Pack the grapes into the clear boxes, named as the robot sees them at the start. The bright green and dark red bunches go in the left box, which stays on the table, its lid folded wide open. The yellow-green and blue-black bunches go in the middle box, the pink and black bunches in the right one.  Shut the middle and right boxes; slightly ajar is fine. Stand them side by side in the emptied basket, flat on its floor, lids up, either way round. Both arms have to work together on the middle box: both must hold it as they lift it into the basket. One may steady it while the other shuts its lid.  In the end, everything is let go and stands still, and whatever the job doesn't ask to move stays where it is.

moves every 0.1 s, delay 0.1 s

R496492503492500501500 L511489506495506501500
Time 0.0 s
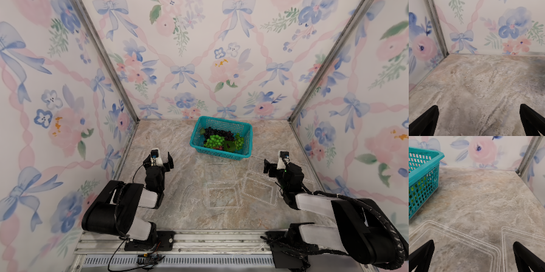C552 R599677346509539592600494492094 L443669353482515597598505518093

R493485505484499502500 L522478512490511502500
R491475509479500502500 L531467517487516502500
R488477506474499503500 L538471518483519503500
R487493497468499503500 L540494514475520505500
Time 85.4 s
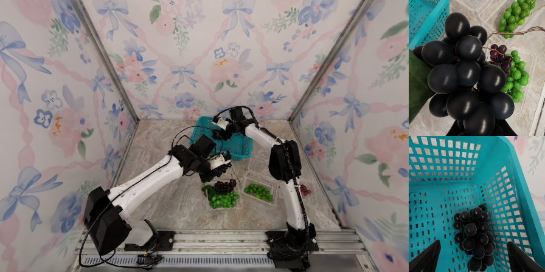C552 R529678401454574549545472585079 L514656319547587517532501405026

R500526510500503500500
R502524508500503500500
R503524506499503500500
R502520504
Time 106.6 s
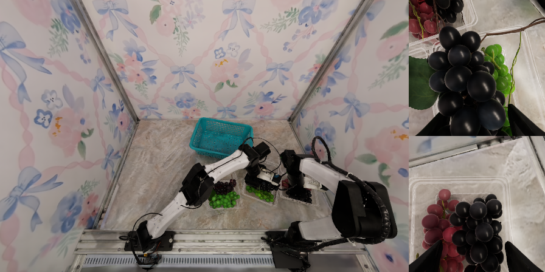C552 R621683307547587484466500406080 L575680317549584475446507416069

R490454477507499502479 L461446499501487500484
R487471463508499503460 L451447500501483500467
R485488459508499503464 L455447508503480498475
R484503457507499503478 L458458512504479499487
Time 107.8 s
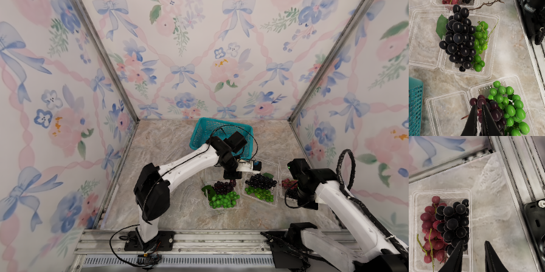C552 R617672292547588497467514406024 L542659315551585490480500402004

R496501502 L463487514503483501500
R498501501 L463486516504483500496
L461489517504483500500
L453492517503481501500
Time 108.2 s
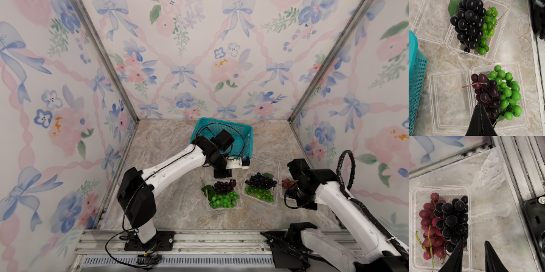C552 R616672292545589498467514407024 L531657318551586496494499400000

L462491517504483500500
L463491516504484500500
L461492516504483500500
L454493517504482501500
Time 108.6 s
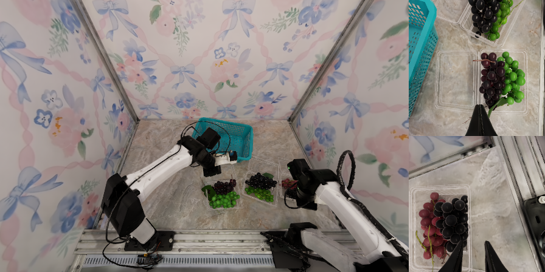C552 R616672292545589498467514407024 L519657322550586503509498400000

L461492515504484501500
L461492514504484501500
L459494513503484501500
L452496514502482501500
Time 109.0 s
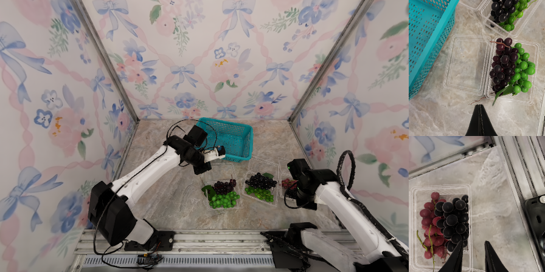C552 R616672292545589498467515407024 L507655326549586512525499403000

L460495512503484501500
L461494510502485502500
L458495509502485502500
L453496510501483502500
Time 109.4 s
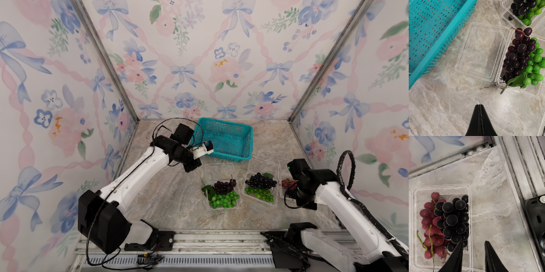C552 R616672292545589498467515407024 L497654330548586518537499407000

L458497507501485502500
L466497504501487502500
L470498503501489502500
L471498502501489502500
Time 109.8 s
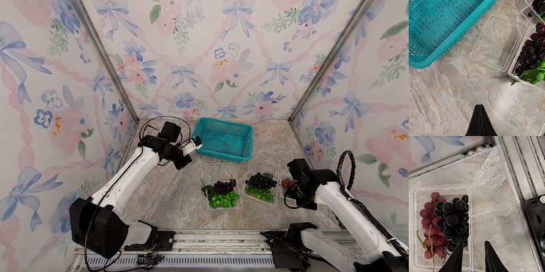C552 R616672292545589498467515407024 L486654334545586525550499413000

L473497502501490502500
L478497501501492502500
L481498500501493502500
L482498500501494502500
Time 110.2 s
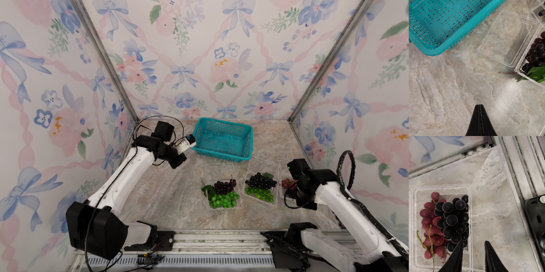C552 R616672292545589498467515407024 L479653336542586528556499417000

L483497500501494502500
L483497499502494502500
L484496499502494502500
L486496499502495502500
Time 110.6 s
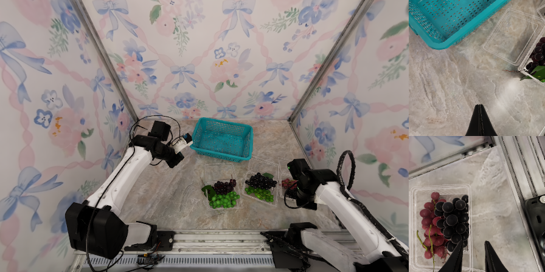C552 R616672292545589498467515407024 L477654336541587529559498419000

L489497498502496502500
L491498498502497502500
L491498497502497502500
L492498497502497502500
L492498497502497502500
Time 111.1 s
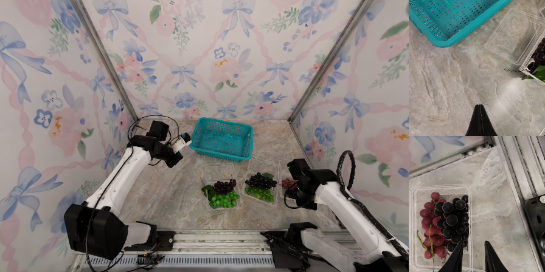C552 R616672292545589498467515407024 L475653336541586530561499420000

L493498499501497502500
L494499500501498502500
L496501501
L498501500
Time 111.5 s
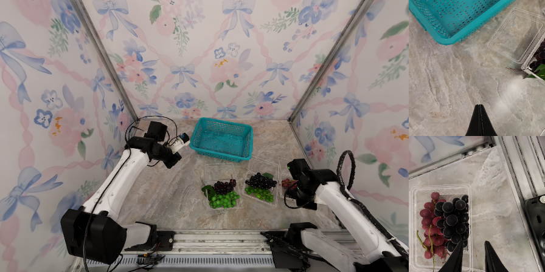C552 R616672292545589498467515407024 L473653336539586532562501422000

hold
hold
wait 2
R498514504500498500500
R497527507500497500500
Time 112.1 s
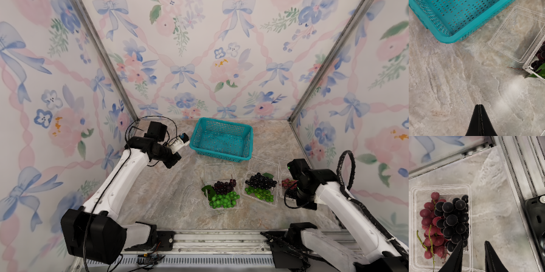C552 R616673292545589498467514407024 L473653336538587532562501422000

R496534510500496500500
R496524513503496500500
R497518515505497500500
R498516514505497501500
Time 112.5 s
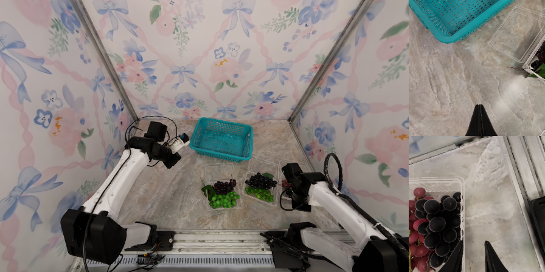C552 R615683292545589496469512406024 L473653336538587532562501422000

R499517511503498500500
R499516510503498500500
R499513510503498500500
R496515507502498502500
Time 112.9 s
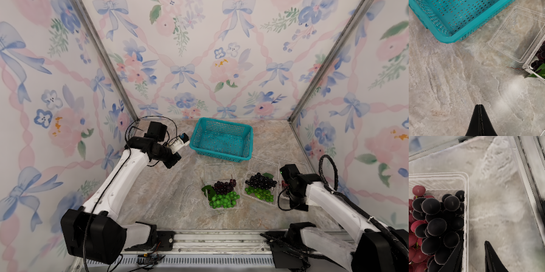C552 R616686294548588498470514406024 L473653336538587532562501422000

R495517506501498504500
R493518506501498505500
R494514506501498504500
R494510506502498504500
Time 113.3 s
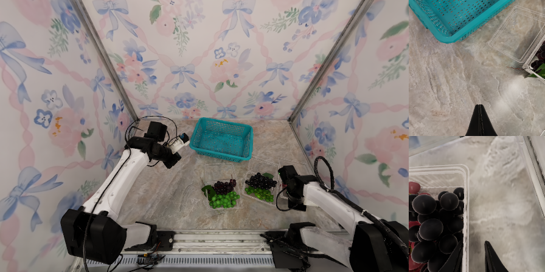C552 R616690295548588498471514406024 L473653336538587532562501422000

R495507505501499504500
R495505504501499504500
R495503504501498504500
R495503504501498504500
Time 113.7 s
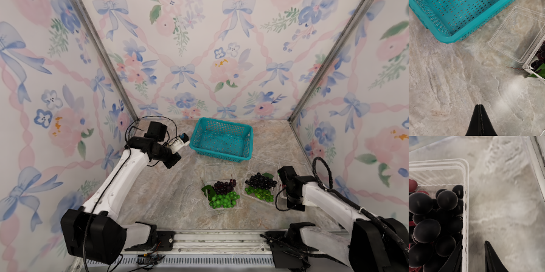C552 R616692295548588499471515405024 L473653336538587532562501422000

R495502504501498503500
R495502503501499503500
R495502503501499503500
R497501502
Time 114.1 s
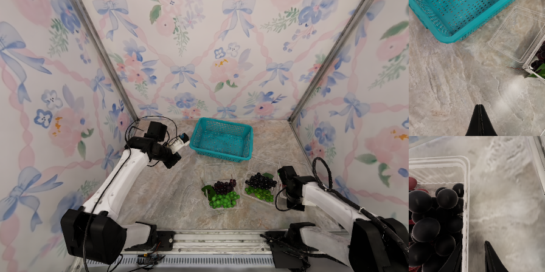C552 R616692295547588499471515405024 L473653336538587532562501422000

R498501501
hold
hold
hold
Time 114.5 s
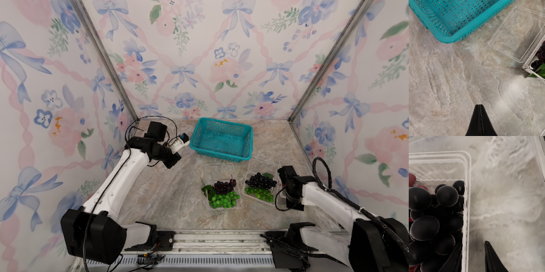C552 R615692296545589500472514405024 L473653336538587532562501422000

hold
R500499500500500500477
R500499500500500500477
R500499498499500500493
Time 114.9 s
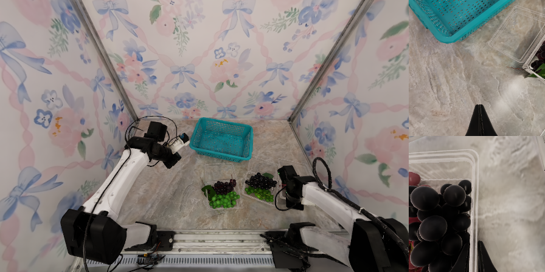C552 R615692297545589502472517406004 L473653336538587532562501422000

R500501496
R500501496
R500501496
R502494497503500498497
R505486498509500497497
R505474497508500497497
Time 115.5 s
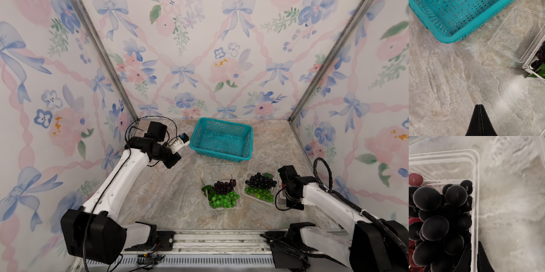C552 R615691296545589504472519406004 L473653336538587532562501422000

R505464500506501497498
R506456503504498496498
R506450507504496496498
R507451507504488497498
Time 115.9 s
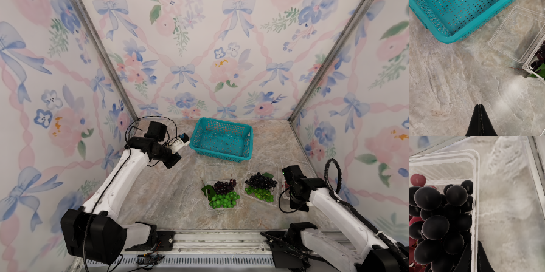C552 R615683295545589508473521406004 L473653336538587532562501422000

R509453505503482496498
R507457506502476496498
R504459510502473497498
R495462519502471497498
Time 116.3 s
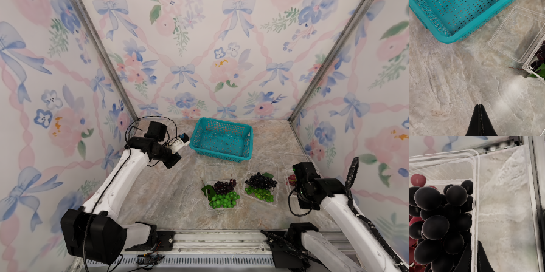C552 R616670295542589517493522403004 L473653336538587532562501422000

R489464527503471497498
R479471534504473498498
R472476539506476498498
R471481540506481499498
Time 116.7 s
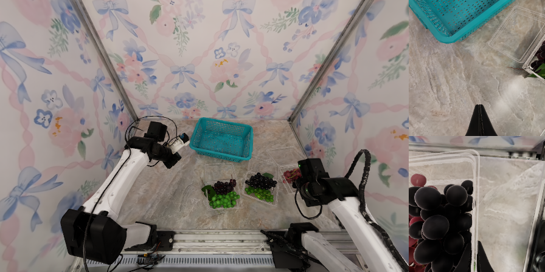C552 R611663301536590526521519404004 L473653336538587532562501422000

R470482543508484500498
R470479546511486501498
R468477548513486501498
R465477550513485502498
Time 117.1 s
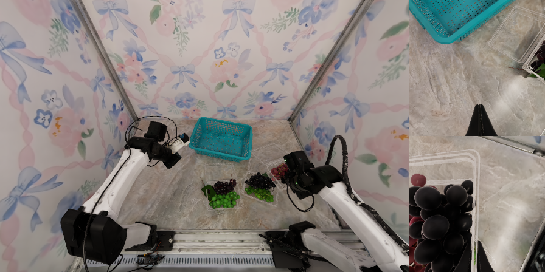C552 R602662309532591527538514409004 L473653336538587532562501422000

R463478552513485503498
R463479551513485503498
R462479552513484504498
R460478552513484504498
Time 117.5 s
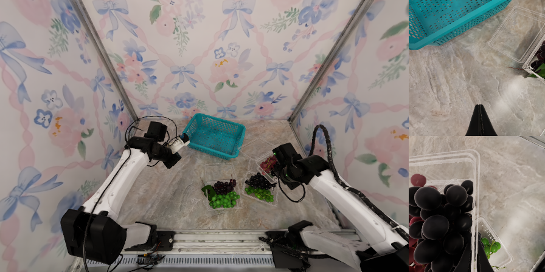C552 R592661319527591532553514416004 L473653336538587532562501422000

R461477551512485504498
R460477551513485504498
R459478551513485504498
R460479549512486504498
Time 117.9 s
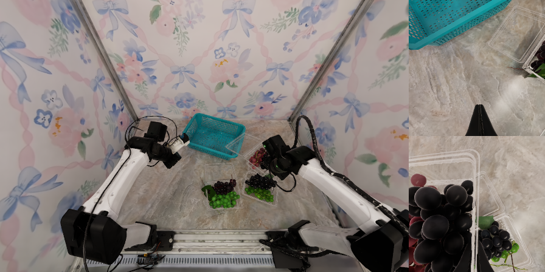C552 R582660329520591536566515426004 L473653336538587532562501422000

R458479550512487505498
R457479551513488505498
R457479549513488506498
R456479549513489506498
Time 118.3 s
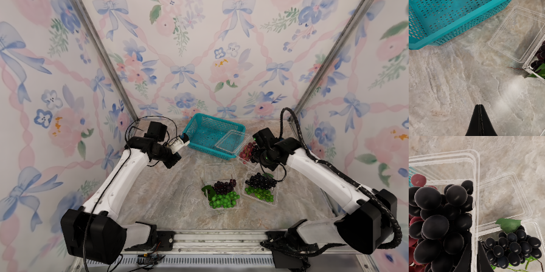C552 R572660339514591539575516436004 L473653336538587532562501422000

R456479549513489506498
R456479549513490506498
R455480549513490506498
R455480549513490506498
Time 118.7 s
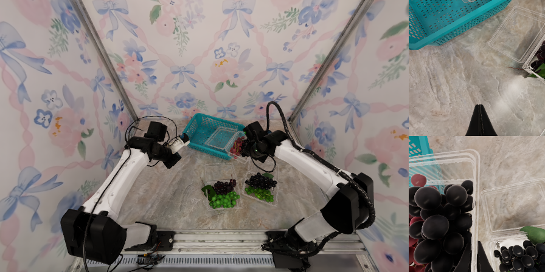C552 R562660349509591541582517445004 L473653336538587532562501422000

R455480548513490506498
R454479548513490506498
R454479548512490506498
R454478547512490507498
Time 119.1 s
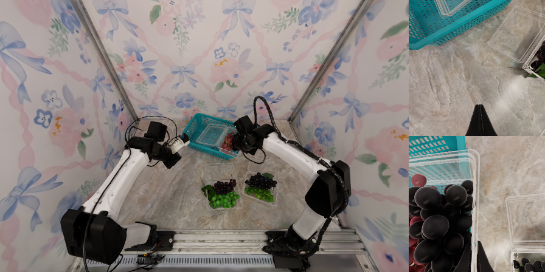C552 R553661358504590543586518453004 L473653336538587532562501422000

R454479545511490507498
R456480542511490506498
R458481540510490506498
R467482530509493505498
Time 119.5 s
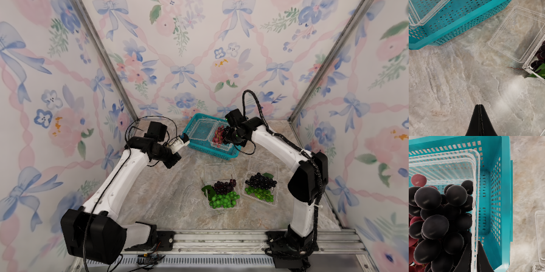C552 R540660371497589546590522464004 L473653336538587532562501422000

R471482526508494505498
R474482523508495504498
R474481525508495505498
R475483523508495505498
